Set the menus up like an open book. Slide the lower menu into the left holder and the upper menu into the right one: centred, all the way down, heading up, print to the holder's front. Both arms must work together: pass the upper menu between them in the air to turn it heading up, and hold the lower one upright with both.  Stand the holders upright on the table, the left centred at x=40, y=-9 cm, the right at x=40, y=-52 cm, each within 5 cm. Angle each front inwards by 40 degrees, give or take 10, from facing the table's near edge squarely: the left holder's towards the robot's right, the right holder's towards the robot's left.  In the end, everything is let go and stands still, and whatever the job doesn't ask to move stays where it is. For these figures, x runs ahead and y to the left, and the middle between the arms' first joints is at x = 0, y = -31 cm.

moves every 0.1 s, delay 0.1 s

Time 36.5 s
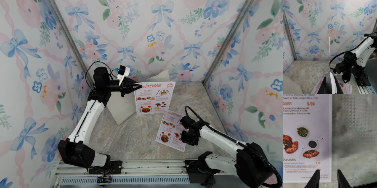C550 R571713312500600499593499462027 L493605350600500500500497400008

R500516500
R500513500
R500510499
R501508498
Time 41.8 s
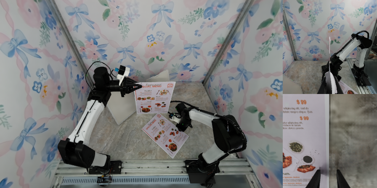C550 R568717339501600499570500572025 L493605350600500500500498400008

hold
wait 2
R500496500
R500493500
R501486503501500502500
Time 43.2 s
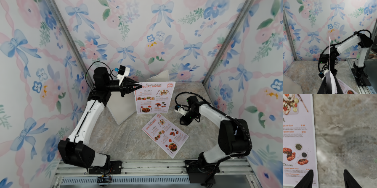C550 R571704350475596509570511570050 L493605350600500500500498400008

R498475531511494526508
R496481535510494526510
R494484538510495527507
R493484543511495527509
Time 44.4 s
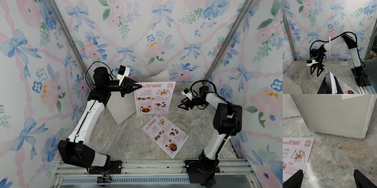C550 R569692383423559526552533579081 L493605350600500500500498400008

R501487533509499520506
R500486535508500522506
R501487530507500519500
R497489532507500519500
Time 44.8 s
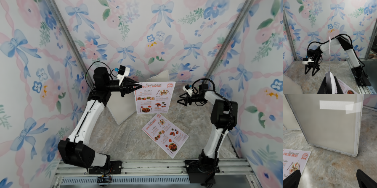C550 R568690394414543529545535582088 L493605350600500500500498400008

R494489531507500519500
R493490532508500518500
R491492529507499516500
R488493524506498514500
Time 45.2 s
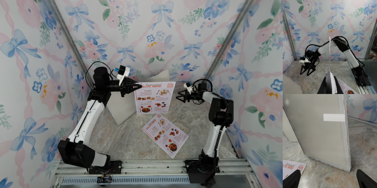C550 R568689402410529532542537583088 L493605350600500500500498400008

R487496518505498512500
R489499514504498510500
R492501511503499509500
R494501508503499507500
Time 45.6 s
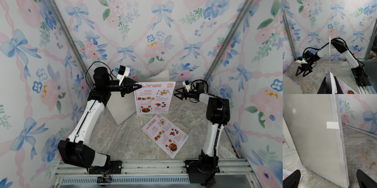C550 R563688409407516533537538585088 L493605350600500500500498400008

R495501506503499506500
R495501506503499505500
R494503506502499504500
R494505505502499504500
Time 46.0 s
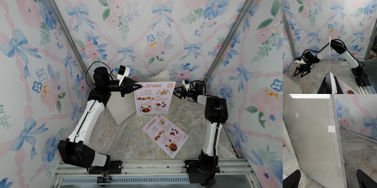C550 R562687412406511533535538586088 L493605350600500500500498400008

R496505503501500503500
R498504501
R500503499
R501504498
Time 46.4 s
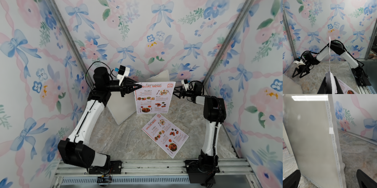C550 R560687414406508533533538586088 L493605350600500500500498400008

R501506498
R501506498
R501506499
R501505499
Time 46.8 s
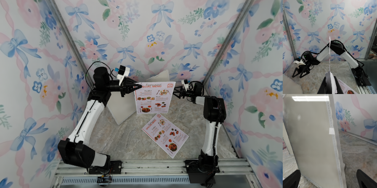C550 R560687413406507533533538586088 L493605350600500500500498400008

R501504500
R501502500
hold
hold
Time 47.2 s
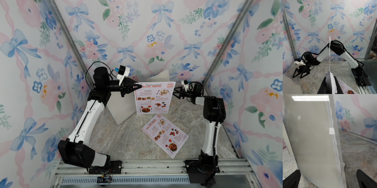C550 R560688413406507533533538586088 L493605350600500500500498400008

hold
R497500501500499500500
R494501502
R485503505500496500500
R476503508501494500500
R467502510501492500500
R462503510501491500500
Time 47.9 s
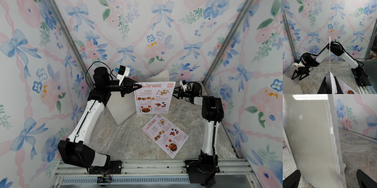C550 R556691414405507530530538587088 L493605350600500500500498400008

R467503506500492500500
R473503501500493500500
R485502491500496499491
R494500485501497499491
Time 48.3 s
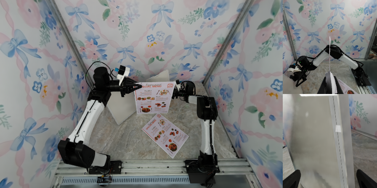C550 R546693415403507521522539589086 L493605350600500500500498400008

R502500477501498499481
R506494472502499500486
R509484470505499500480
R509478470507499500486
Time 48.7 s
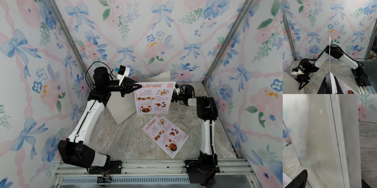C550 R545700408402509520521544587063 L493605350600500500500498400008

R509476471508499500482
R507476472509498500488
R505476481510498500494
R502477483510498500490
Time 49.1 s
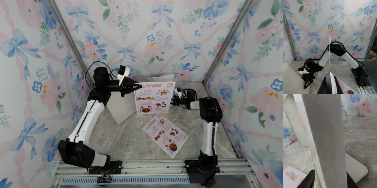C550 R547700398402509519521545586042 L493605350600500500500498400008

R501478484509499500490
R501479482509499500494
R501477488509499500500
R501478491508499500490
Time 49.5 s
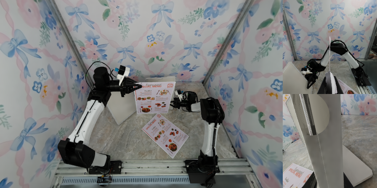C550 R547700392402508519521544587033 L493605350600500500500498400008

R501479493508500500490
R500479491507500500495
R500479492507500500500
R500480495506500500500
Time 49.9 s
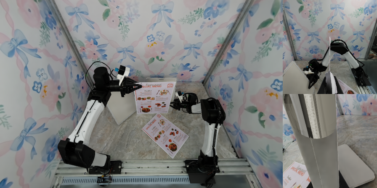C550 R547700389402508519520543588023 L493605350600500500500498400008

R500481497506500499488
R500482498506500499488
R500482500505501499488
R502485506504503499493
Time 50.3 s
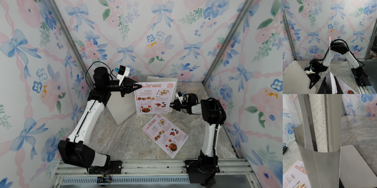C550 R546699386401506515517541590014 L493605350600500500500498400008

R503486507503503499487
R503486508503504499488
R503487508502504498488
R503487508503504498490
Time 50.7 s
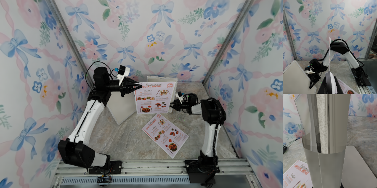C550 R546698386401506515516540590013 L493605350600500500500498400008

R503488508503504498490
R503487508502504498490
R503487508502504499490
R503489507503503499490
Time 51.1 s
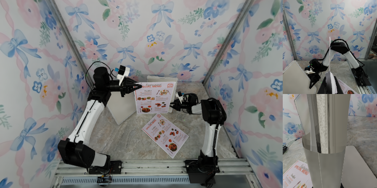C550 R546698386402507516517541590013 L493605350600500500500498400008

R502490506504502499490
R502492504504501500490
R502493503504500500490
R501494502504499500490
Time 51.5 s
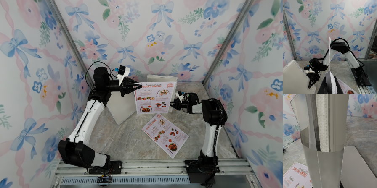C550 R547697388402508519521541589013 L493605350600500500500498400008

R501494501504499500490
R501494501504499500490
R500495499504499500490
R499495499504498500490
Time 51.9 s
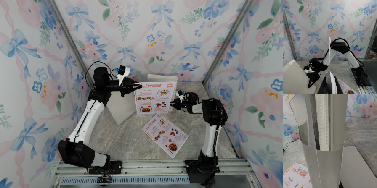C550 R547697388402508520522541589012 L493605350600500500500498400008

R499495498503498501490
R499495498503498501490
R501495496503499501490
R503495493503501501490
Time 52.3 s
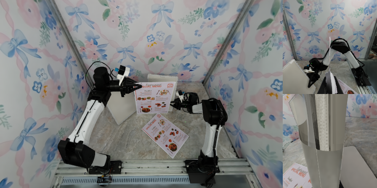C550 R547697389403508521522541589012 L493605350600500500500498400008

R508495486503504501490
R512495478503506501490
R517494473502509501490
R520494472503512500490
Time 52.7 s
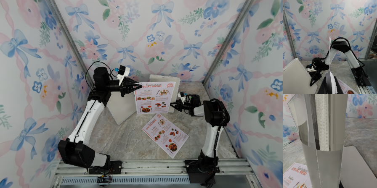C550 R551697385404508526528541587012 L493605350600500500500498400008

R522494471503514500490
R522494472504514500490
R522494473505514500490
R522494473505515500490
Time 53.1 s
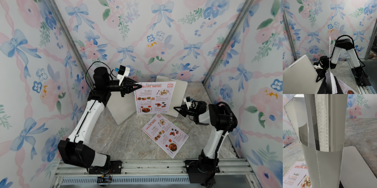C550 R559696375409509540540542581013 L493605350600500500500498400008

R522493474505515499490
R520493477505513499490
R515493483506510499490
R511494485506509499490
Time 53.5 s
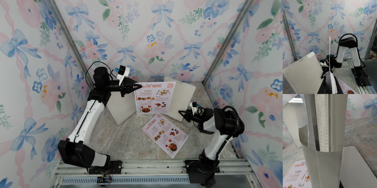C550 R567696367416509554552542574013 L493605350600500500500498400008

R508495486506507499490
R507494487506506498490
R506493490506505498490
R505493492506504498490
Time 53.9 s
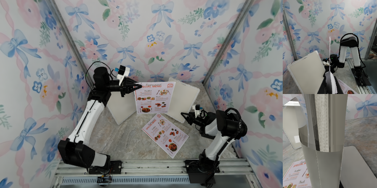C550 R570696363421509561558543569012 L493605350600500500500498400008

R504495492506503498490
R503497491505503498490
R503497490505503498490
R501497492505502498490
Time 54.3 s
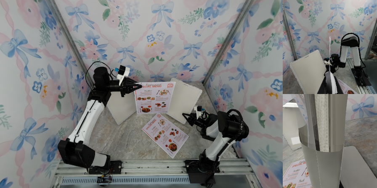C550 R572696361424510564561543567012 L493605350600500500500498400008

R500496495506501498490
R498497496506500498490
R498497496506500498490
R498498496505500499490
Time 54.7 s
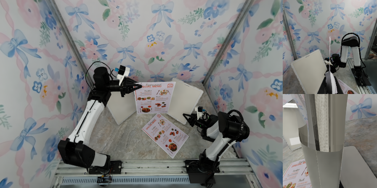C550 R573696361425509565562541566012 L493605350600500500500498400008

R497499496504500499490
R497500496503500499538
R498501497502500499538
R498504498500500500528
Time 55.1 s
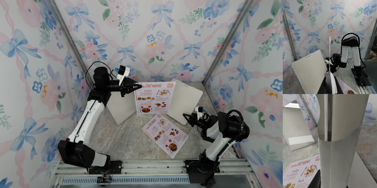C550 R573693360425506566563535569035 L493605350600500500500498400008

R498512497493500502500
R498516497490501504500
R499516497490501504500
R499515498490501504500
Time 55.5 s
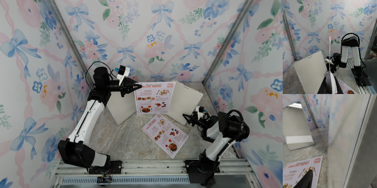C550 R573691360425504566564529571049 L493605350600500500500498400008

R500510500492501503500
R500506500494501502500
R500504500496501501500
hold
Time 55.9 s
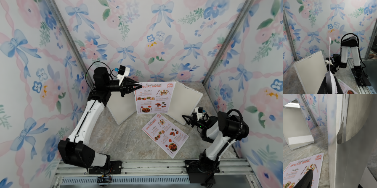C550 R573695360425507565563536569049 L493605350600500500500498400008

R500498501
R500496501
R500496501
R500496500
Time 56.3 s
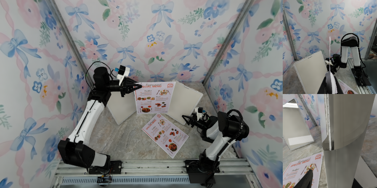C550 R573696360425508566563539567049 L493605350600500500500498400008

R500498500
hold
hold
hold
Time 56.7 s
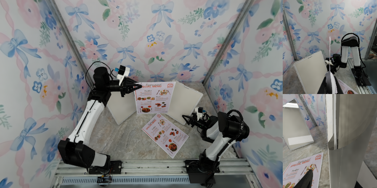C550 R573695360425508566564538567049 L493605350600500500500498400008

R503497498
R506495496
R514489492501501500500
R521486487500502500500
R526478482501505498500
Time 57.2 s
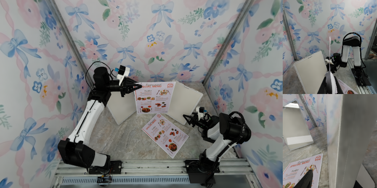C550 R576692359426507567565535567049 L493605350600500500500498400008

R526473478501506497500
R516466474503507495500
R506464473503507494500
R490462472503504495500
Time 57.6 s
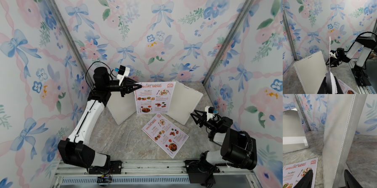C550 R584677354434505575574520564049 L493605350600500500500498400008

R483461474503503496500
R478460481500499498500
R475457488498495500500
R472451496496489502500
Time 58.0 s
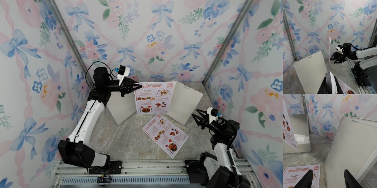C550 R577659344434501575575501566049 L493605350600500500500498400008

R470450501494485503500
R468450503493482504500
R466448503494481503500
R466447501495480502500
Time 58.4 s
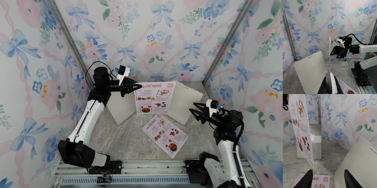C550 R566640343422500562562498578049 L493605350600500500500498400008

R465445500495479502500
R464444499496478502500
R463443498496477501500
R467450498495479501500
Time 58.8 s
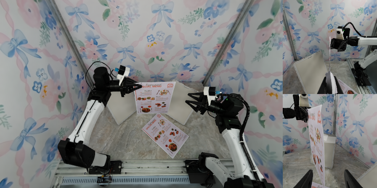C550 R555624344411500546546498589049 L493605350600500500500498400008

R471455499495481501500
R479471499494486501500
R485480499494490500500
R493492500493494500500
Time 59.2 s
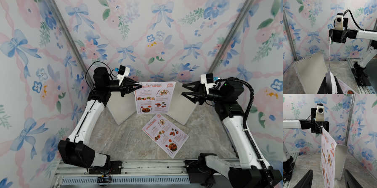C550 R544606344403499525525497597049 L493605350600500500500498400008

R497497501494496500500
R499501501495498500500
R499501502496498500500
R500500502497498501500
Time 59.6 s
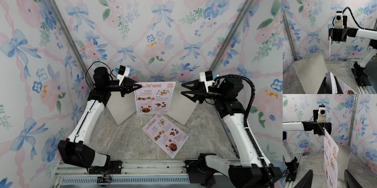C550 R543605344403500522522500597049 L493605350600500500500498400008

hold
hold
hold
hold
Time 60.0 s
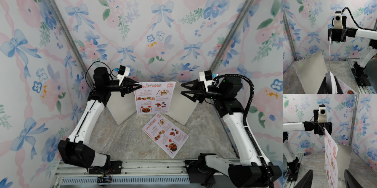C550 R543605344402500521521502598049 L493605350600500500500498400008

hold
hold
R498498502501499500500
R496497504501498500500
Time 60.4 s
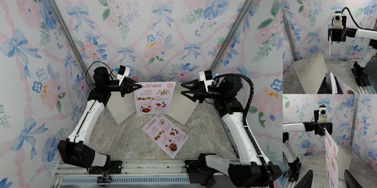C550 R543605344402500520520502598049 L493605350600500500500498400008

R490494508500493500500
R485493511500490500500
R480493511500488499493
R479495509500489499493
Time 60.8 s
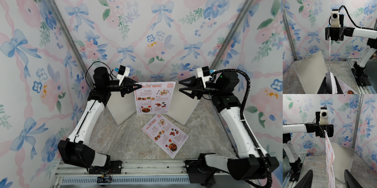C550 R540602348401500513513502599048 L493605350600500500500498400008

R479497504500491500490
R481501501499494500494
R485502500500496500500
R487501501500498500494
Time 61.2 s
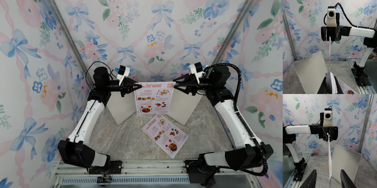C550 R533601349400500503503502600038 L493605350600500500500498400008

R489500503500499500494
R490500503
R490500504
R492501504
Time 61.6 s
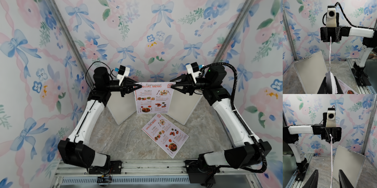C550 R530601348400500499499502600032 L493605350600500500500498400008

R493501505500501500500
R492501505
R494501505
R496502504
